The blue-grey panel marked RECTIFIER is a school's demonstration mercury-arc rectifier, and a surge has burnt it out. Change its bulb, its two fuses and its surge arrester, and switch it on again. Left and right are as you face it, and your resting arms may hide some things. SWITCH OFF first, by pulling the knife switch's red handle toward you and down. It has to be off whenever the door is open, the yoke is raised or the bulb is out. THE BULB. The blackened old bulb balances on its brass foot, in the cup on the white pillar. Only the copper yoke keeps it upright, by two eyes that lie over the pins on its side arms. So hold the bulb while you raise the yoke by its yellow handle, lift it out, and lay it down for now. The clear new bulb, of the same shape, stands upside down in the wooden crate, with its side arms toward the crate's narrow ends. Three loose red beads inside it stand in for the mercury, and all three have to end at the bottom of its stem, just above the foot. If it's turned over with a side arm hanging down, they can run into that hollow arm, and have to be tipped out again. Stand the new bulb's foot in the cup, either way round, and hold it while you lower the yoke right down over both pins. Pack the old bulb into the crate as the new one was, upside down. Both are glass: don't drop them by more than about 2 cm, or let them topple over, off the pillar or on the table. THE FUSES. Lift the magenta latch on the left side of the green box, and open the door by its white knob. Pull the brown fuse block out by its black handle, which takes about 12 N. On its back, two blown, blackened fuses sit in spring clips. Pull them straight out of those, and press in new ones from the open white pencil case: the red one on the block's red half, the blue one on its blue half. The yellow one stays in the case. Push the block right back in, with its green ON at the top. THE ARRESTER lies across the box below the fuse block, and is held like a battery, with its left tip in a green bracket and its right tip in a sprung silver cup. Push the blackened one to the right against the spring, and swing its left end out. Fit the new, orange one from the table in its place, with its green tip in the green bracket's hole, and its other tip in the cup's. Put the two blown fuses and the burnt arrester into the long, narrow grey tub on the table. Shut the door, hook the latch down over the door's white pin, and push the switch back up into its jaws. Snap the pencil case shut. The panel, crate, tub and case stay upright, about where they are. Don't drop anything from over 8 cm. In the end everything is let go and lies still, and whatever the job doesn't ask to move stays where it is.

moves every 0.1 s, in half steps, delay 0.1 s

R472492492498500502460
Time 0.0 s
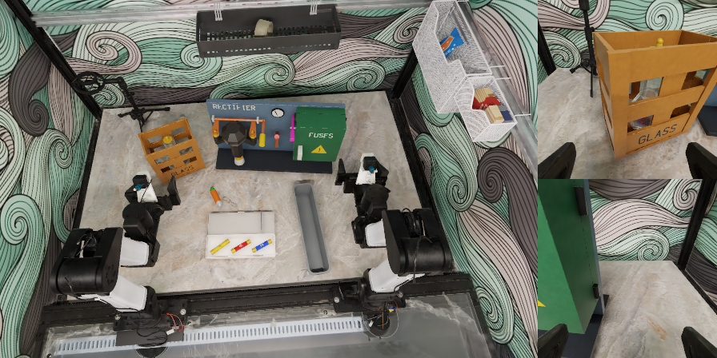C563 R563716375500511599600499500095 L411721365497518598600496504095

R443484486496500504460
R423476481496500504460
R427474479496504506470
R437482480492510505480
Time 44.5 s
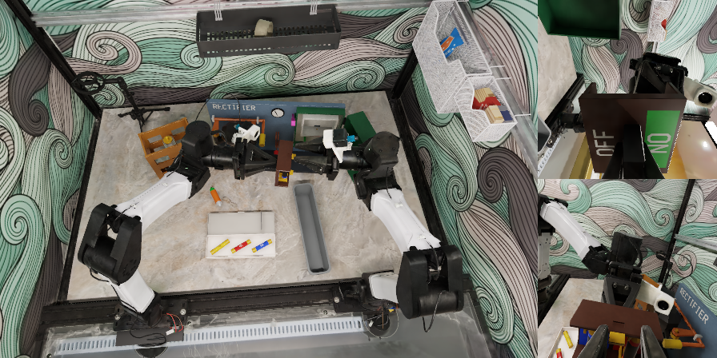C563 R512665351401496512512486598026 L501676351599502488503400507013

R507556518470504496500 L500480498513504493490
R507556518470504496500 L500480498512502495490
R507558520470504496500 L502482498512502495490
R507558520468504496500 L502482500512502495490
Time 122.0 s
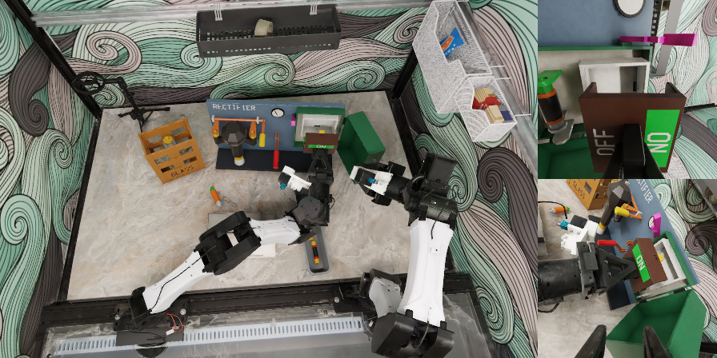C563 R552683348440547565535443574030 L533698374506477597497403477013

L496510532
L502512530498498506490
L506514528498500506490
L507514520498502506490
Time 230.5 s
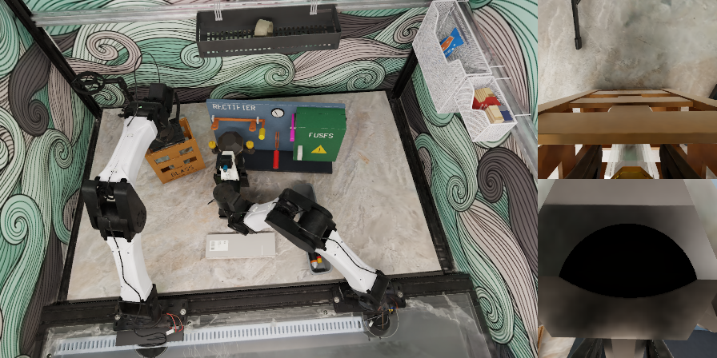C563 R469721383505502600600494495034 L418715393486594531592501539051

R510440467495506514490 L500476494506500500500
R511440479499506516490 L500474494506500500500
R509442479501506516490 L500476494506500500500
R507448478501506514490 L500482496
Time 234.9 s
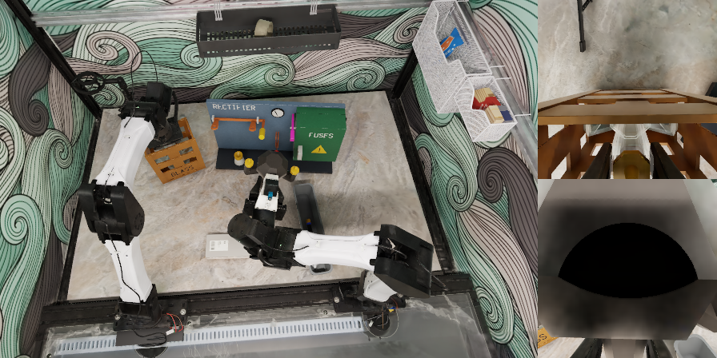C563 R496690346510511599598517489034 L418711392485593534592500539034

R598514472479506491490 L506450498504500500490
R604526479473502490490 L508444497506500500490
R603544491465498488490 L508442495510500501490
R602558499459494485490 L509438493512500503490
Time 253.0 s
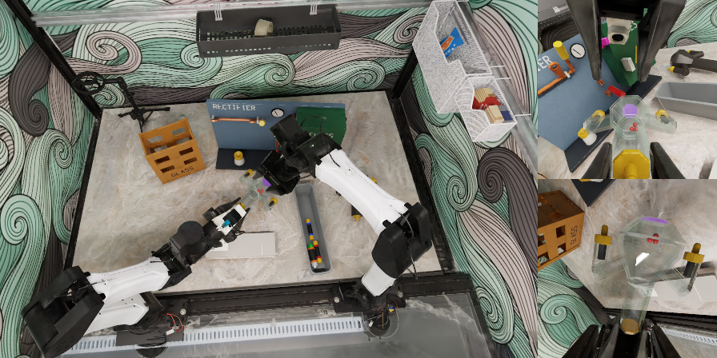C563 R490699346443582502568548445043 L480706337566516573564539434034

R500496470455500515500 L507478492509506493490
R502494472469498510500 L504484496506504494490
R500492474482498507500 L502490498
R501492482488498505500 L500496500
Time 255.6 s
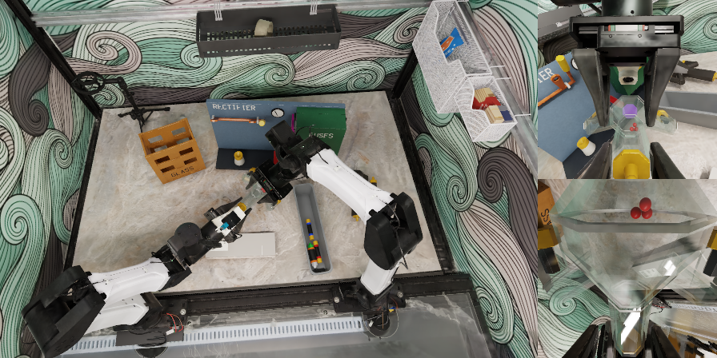C563 R485705341437576486562539432043 L481703335569511572563540433034

R492524499
R494518502
R496516502504500496500
R498514502504500496500
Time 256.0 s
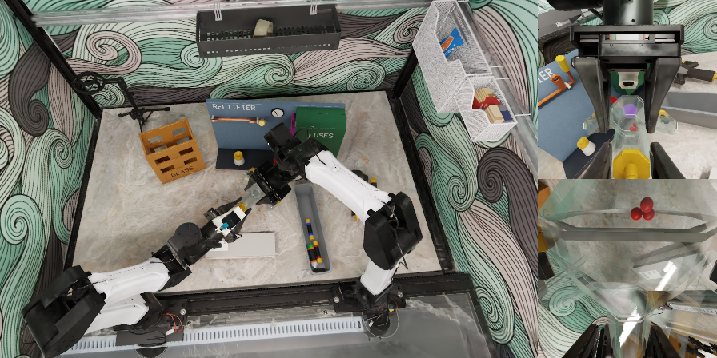C563 R484706341436576486562539432043 L481703335569511572563540433034

R498514500504500496500
R498514500504500496500
R498512500
R500508500
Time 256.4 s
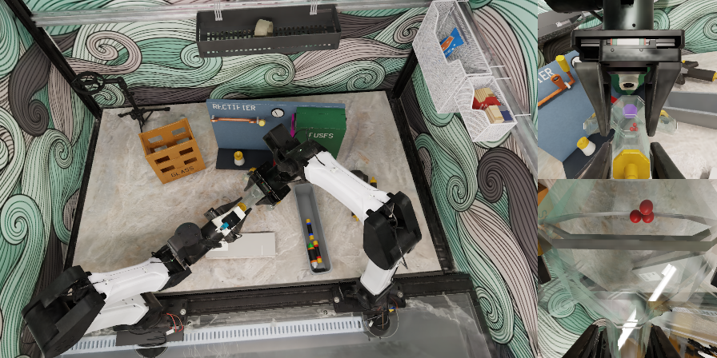C563 R484707341437576486562539432043 L481703335569511572563540433034

R500504502502500498492
R502502500500500498492
R500500500500500500484
R500498500500500500484
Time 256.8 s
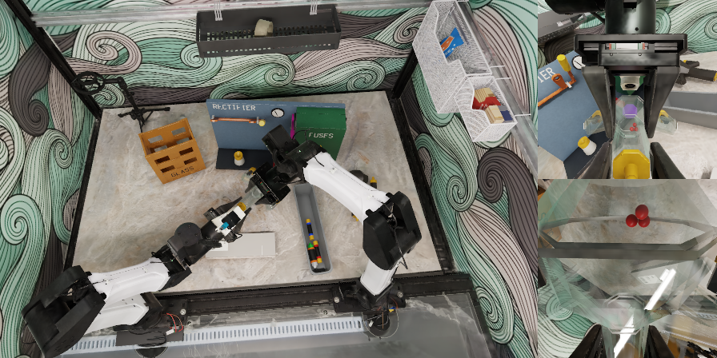C563 R484708341438577487563539433035 L481703336569511572563540434034

R500498500500500500484
R500498500500500500492
R500498500500500500492
R500498500500500500492
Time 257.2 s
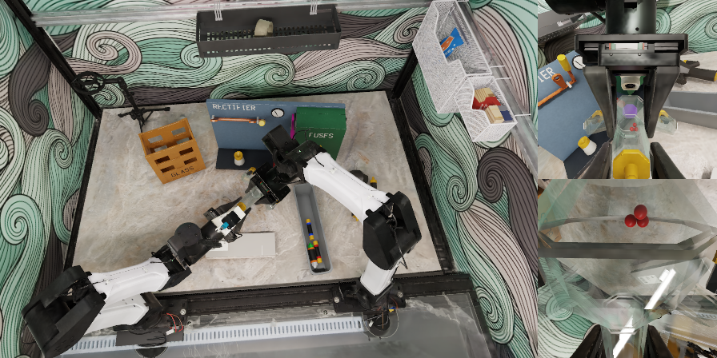C563 R484708341438577487563539433034 L481703336569511572563540434034

hold
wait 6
L500498498500500500516
L500498498500500500516
L500502498500500500512
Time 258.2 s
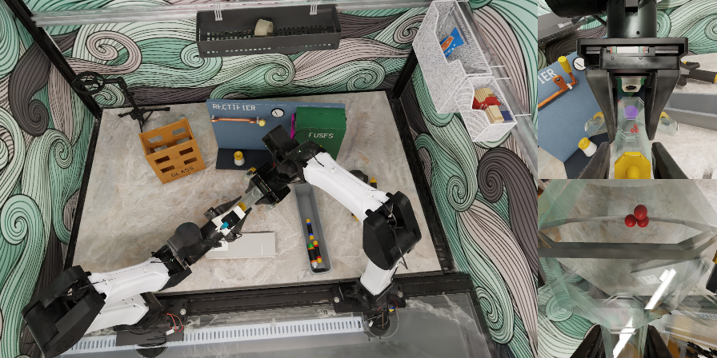C563 R484709341439578487563538432034 L481701336569508572564540434043

R496490502 L492530495491498507500
R494486502504498506490 L492546495489498511500
R494486502504498506490 L492548495487498513500
R494486502504498506490 L492546495487498513500
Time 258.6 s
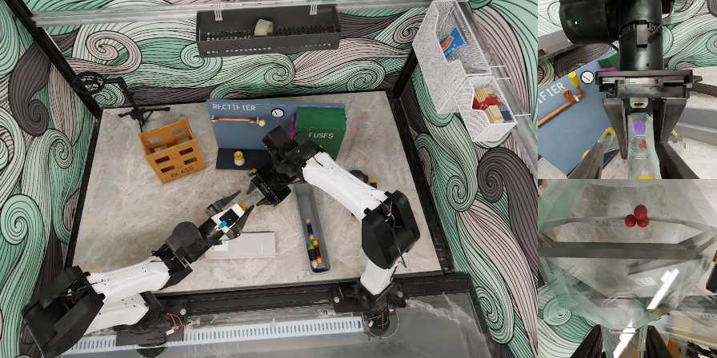C563 R484710341440579486563536431034 L482697336569503572565540435049

R494486502504498506490 L492542495489498511500
R494488502504498506490 L483518483493498508500
R494488502504498506490 L472496470
R494488502504498506490 L461478459
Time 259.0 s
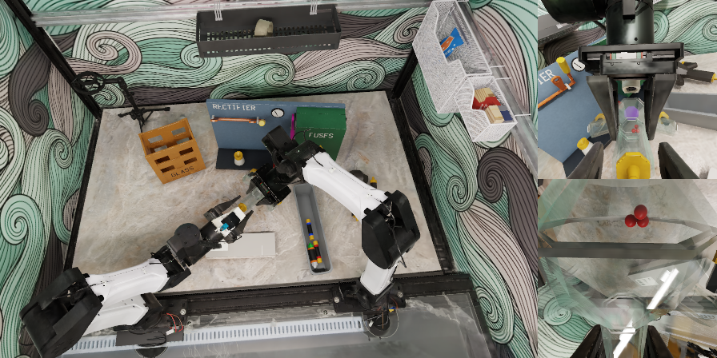C563 R484710341440579487563537432034 L480702334569510571563540433049

R496490500 L457478459
R498492500 L444506468494498504500
R500492498 L431530479487500507500
R502494498 L422548495482504507492
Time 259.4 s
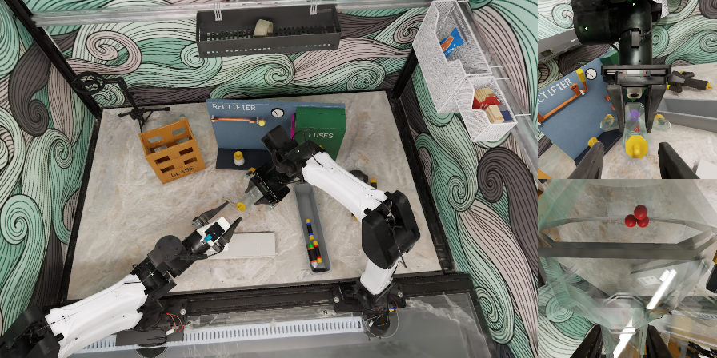C563 R483709341438577487563538432034 L472695327569504572565540435049

R502496498 L422554503480510505492
L448552499480518505484
R496506506507498490490 L460552501476524498484
R489510511513494481490 L464550506476526494487
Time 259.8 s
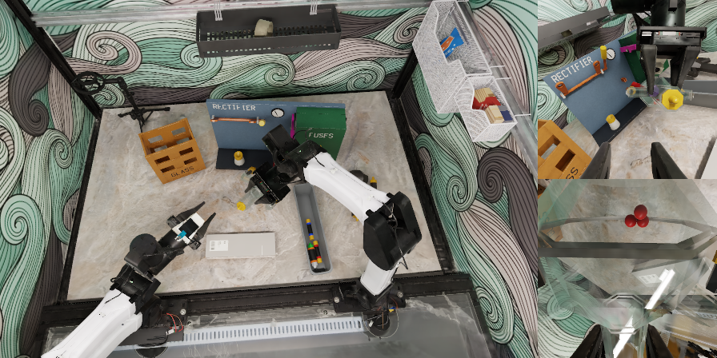C563 R483708341437577487563540433034 L457700330566508575568538437032

R489510513515494479490 L472538506480522493494
R489520521518494473490 L481526515485520487500
R494538524518494465490 L486512527489520481500
R501544522514498467490 L484500531495514482500
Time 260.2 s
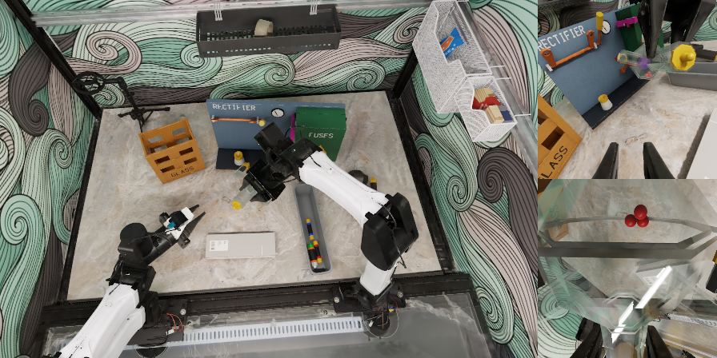C563 R480705342441580492567543440034 L449709334569518570566526429023

R501542522516496465490 L485496545497508480500
R505538522518496465490 L490476557503504478500
R502532526518498467490 L490472563507502480500
R504534524518498465490 L485470577505496480500
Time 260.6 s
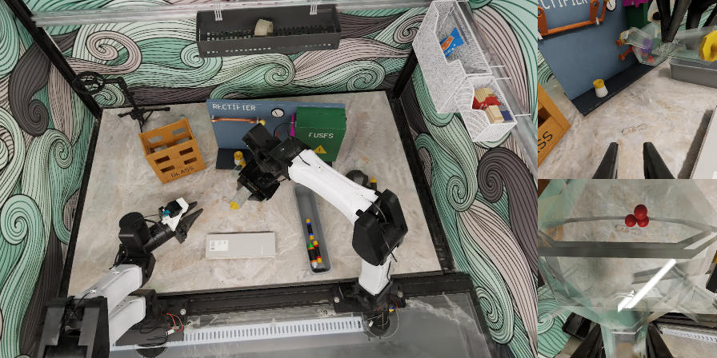C563 R478707343450586497574541446034 L446718340571522567567510426023

R508536525520498463490 L482468583507494478500
R508536525518498463490 L483476581505494480500
R511536523520498463490 L480486583499492478500
R512534525521498461490 L478488585497492478500
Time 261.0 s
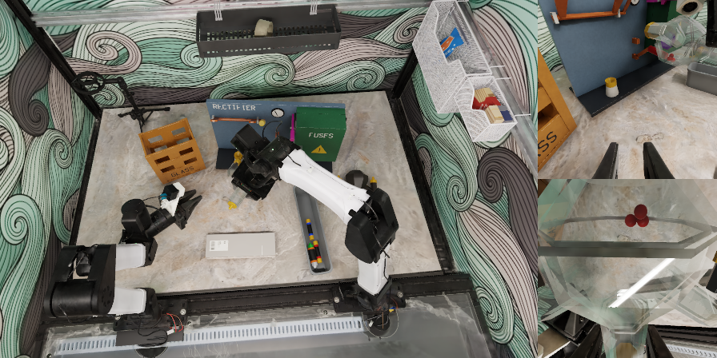C563 R476707345458591503580538453034 L444720352570520569570500429023

R515532523520498463490 L481488581497492480500
R516530525523498459490 L484486553501494486500
R520530525527496456490 L490482527505498490500
R520530527529496452490 L493484514506498494500
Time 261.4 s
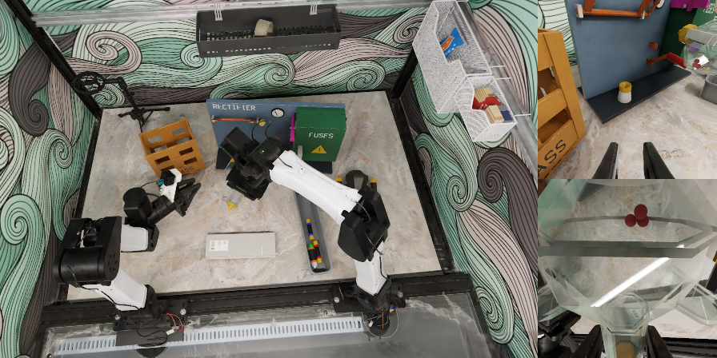C563 R475708346468594510585534460034 L442721361569518571572492432023

R522530528531496450490 L493486514504500496500
R526530528534498448490 L493490512
R530528528536498448490 L493492512
R532526528538500448490 L495494510
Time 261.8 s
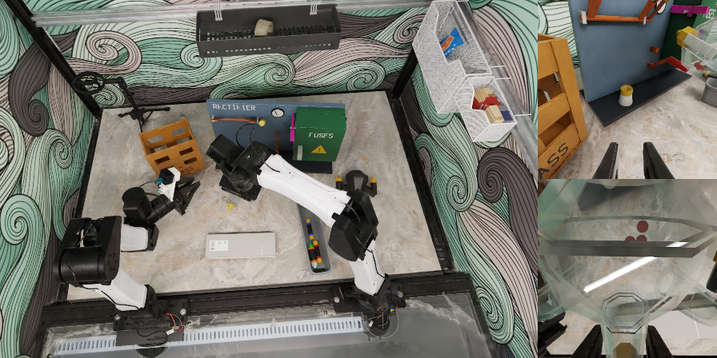C563 R474709346480596520591525468034 L442720362568516571573492432023

R534522532539500449490 L500496506
R532520534541502449490 L500496502
R532518536545502451490 L500496500
R532514538549502453490
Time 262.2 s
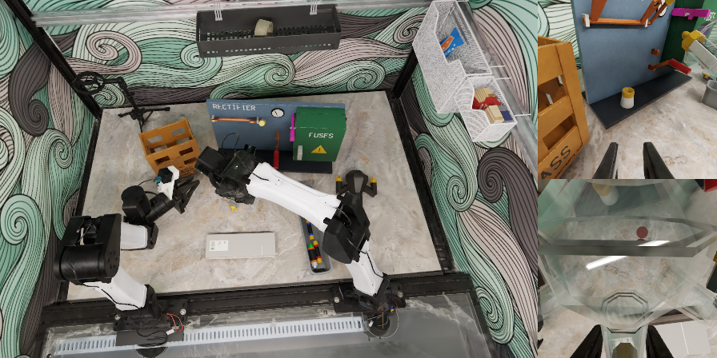C563 R474710347493594533596515475034 L441719363569515571572491432023

R532512538551502455490
R531516542555502460490
R531514544557502462490
R527506550560502468490
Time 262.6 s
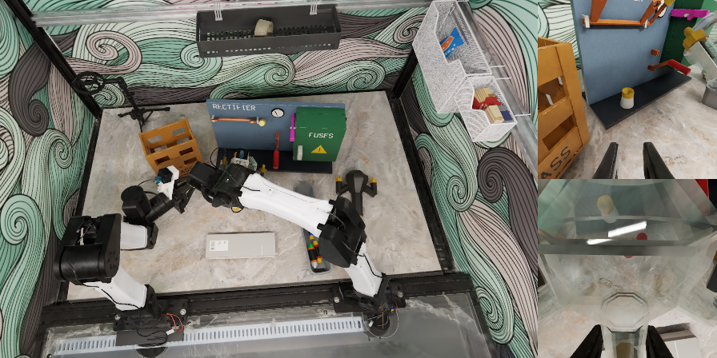C563 R475713347503588548598507481034 L441719363569515571572492431023

R520490557564502474490
R514476565567502480490
R511464569569502483490
R511456577571502487490
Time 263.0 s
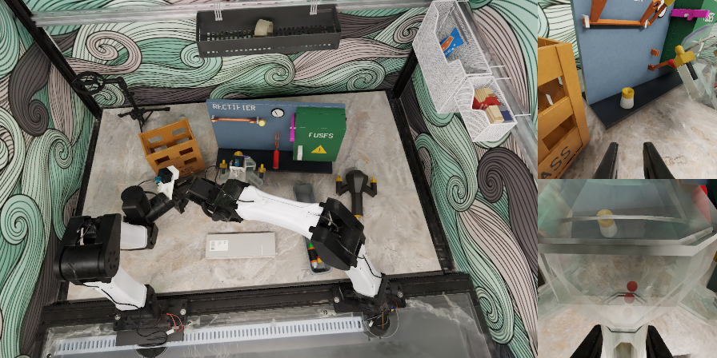C563 R475718351508577563599501487034 L441719363569515571572492431023

R511452581573502487490
R508452587573504489490
R504450590573506491490
R502448594573508493490
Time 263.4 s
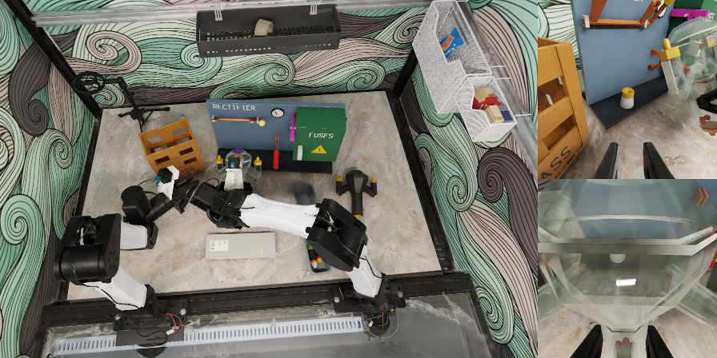C563 R473720359505562579600499495034 L441719363569515571572492431023

R506448597571512495490
R506454593566514496490
R506466585560516496490
R510482561546518495490
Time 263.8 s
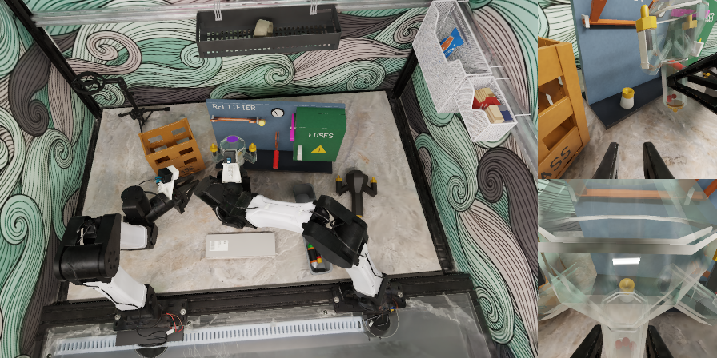C563 R470715370499540592600501500034 L441719363569515571572492431023

R513490549538520497490
R517490543534520498490
R519492541532520500490
R526500532524520500490
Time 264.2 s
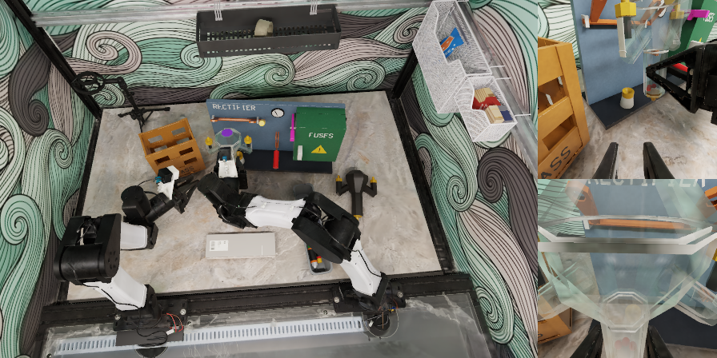C563 R468714377498526597600499502034 L441719363569515571572492431023

R526504528520520501490
R524506524518520501490
R522508526518520501490
R522512528518518501490
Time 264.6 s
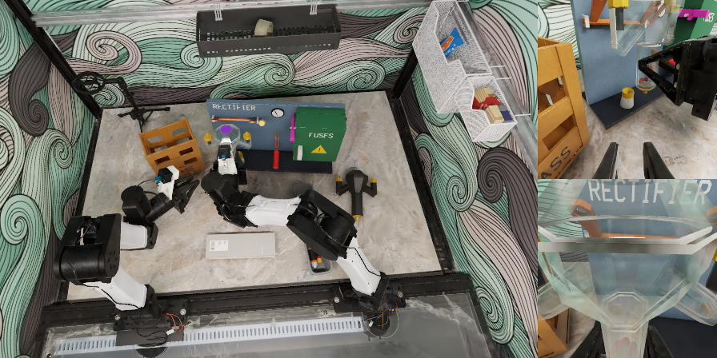C563 R467712380498519598600498502034 L441719363569515571572492431023

R522512528518518503490
R522506524516518505490
R523504516512518507490
R521504511510518507490
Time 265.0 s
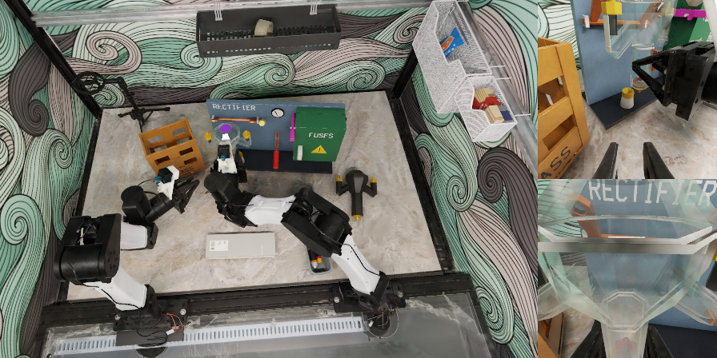C563 R467714383499514599600496502034 L441719363569515571572492431023

R521504509508518507490
R521506509508518507490
R522508507508518507490
R520506507506516504490
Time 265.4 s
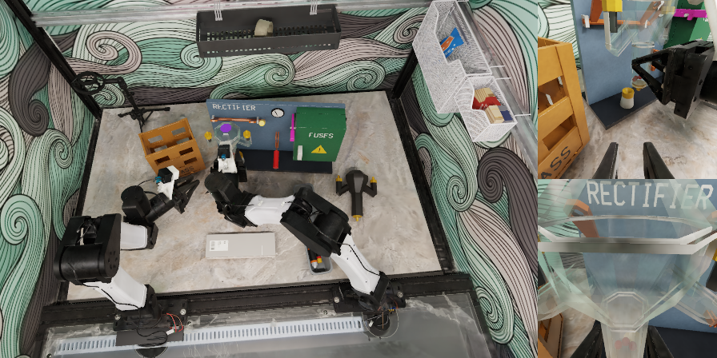C563 R468714383500513599600497500034 L441719363569515571572492431023

R518502507504512504490
R512492505504508504490
R506490502504504504490
R500494500
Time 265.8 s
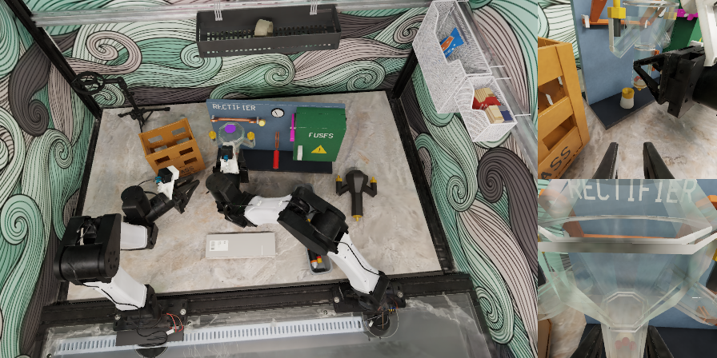C563 R470714384506511599600498494034 L441719363569515571572492431023

hold
R496504498
R496504498
R496504498
R496504498
R496504498
R498504500
R498504500
R498504500
R498506506
R499510512
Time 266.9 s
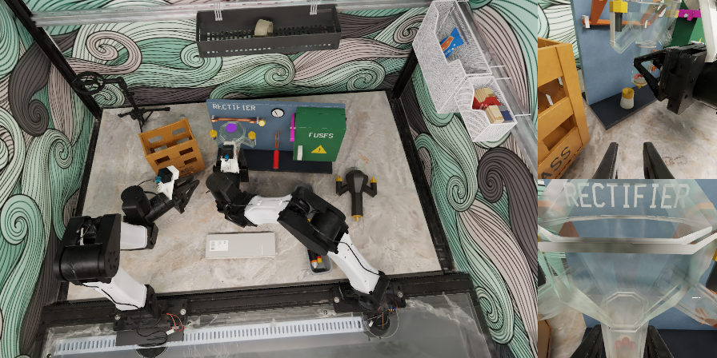C563 R470714385506510599600500493034 L441719363569515571572492431023

R499512518
R501512522502500500490
R502510524
R503506522
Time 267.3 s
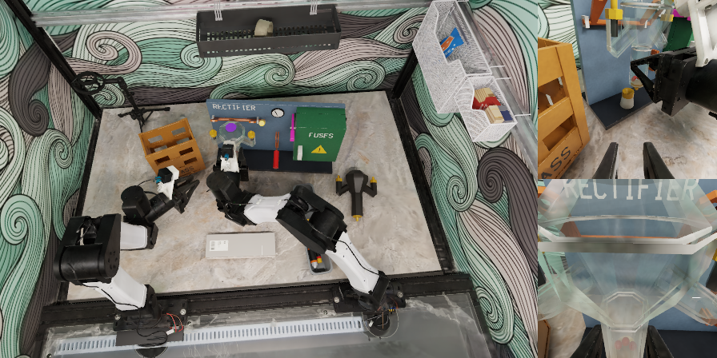C563 R470716386506510599600499494034 L441719363569515571572492431023

R501500518
R499496518506498504490
R499496518506498504490
R499496516506498504490
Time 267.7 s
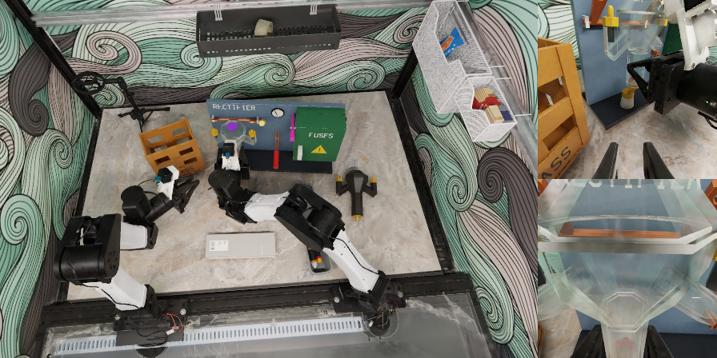C563 R470717389506510599600499494034 L441719363569515571572492432023

R499496512
R497492508
R498490506
R498490506
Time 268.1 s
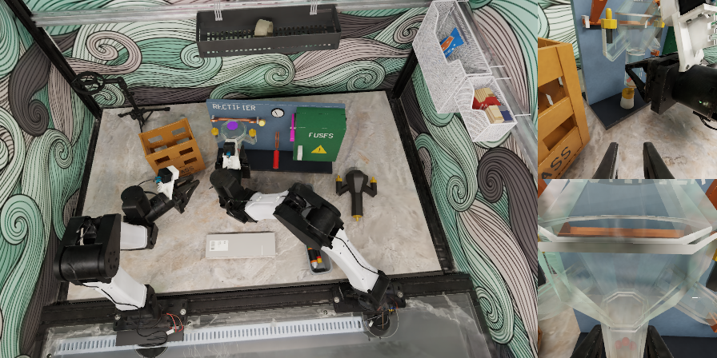C563 R471718390506509599600499495034 L441719363569515571572492432023

R498492506
R500494504
R500496504
hold
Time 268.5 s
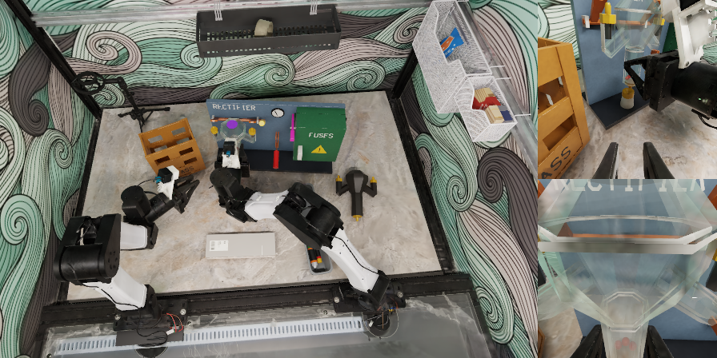C563 R470717390505508600600500495034 L441719363569515571572492432023

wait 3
R500504502
R502508504502500500490
R502512504504500498490
R502512504
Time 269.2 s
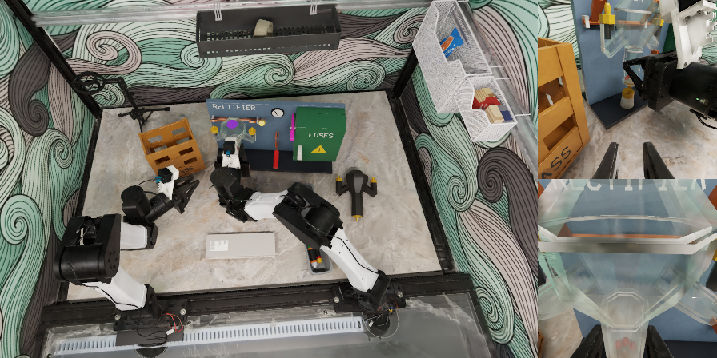C563 R470717391505507600600501495034 L441719363569515571572492432023

R502512502
R500508502
R500506500
R500508500
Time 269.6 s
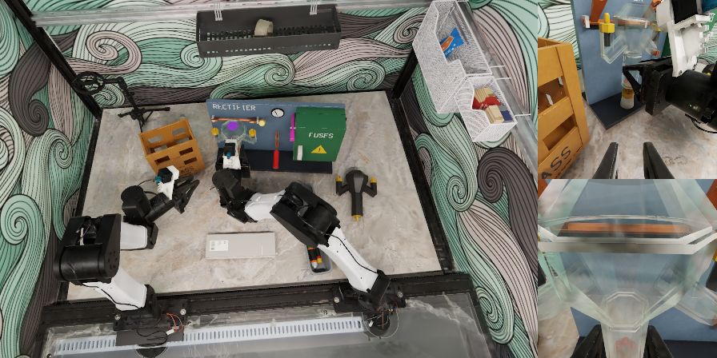C563 R470720391505506600600500495034 L441719363569515571572492432023

R500510500
R500512500
R500508500
R502504500
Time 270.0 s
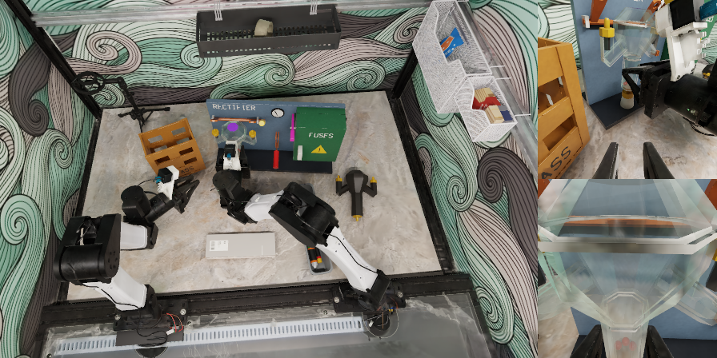C563 R470721392505506600600500495034 L441719363569515571572492432023

hold
hold
hold
hold
hold
